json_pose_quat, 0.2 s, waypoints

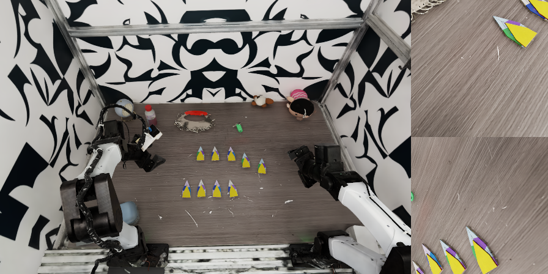R 294 -257 129, 67 17 -72, -58 -50 -65, 90. L 336 275 132, 44 -54 -72, -77 -64 1, 90. Camera -148 70 882, 60 1 -80, 1 -100 -1
{"right": {"position": [0.294, -0.257, 0.129], "rotation": [0.248, -0.821, 0.434, -0.277], "gripper": 0.090}, "left": {"position": [0.336, 0.275, 0.132], "rotation": [0.165, 0.840, -0.391, 0.338], "gripper": 0.090}}

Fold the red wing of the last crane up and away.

{"right": {"position": [0.292, -0.255, 0.132], "rotation": [0.256, -0.821, 0.429, -0.276]}}
